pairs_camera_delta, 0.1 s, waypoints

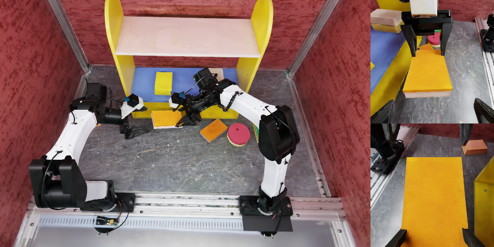R -35 -21 879, -80 47 38, -23 -82 52, 57. L -147 -14 824, 87 9 49, 20 83 -51, 91. Camera 923, 2 -53 -85

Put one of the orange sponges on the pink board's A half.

R: position x=+0 y=+0 z=+0 rotation rx=+0.3 ry=+0.0 rz=+0.1 grip=-10 | L: position x=+26 y=-8 z=+17 rotation rx=+0.8 ry=-1.6 rz=-1.2 grip=+1
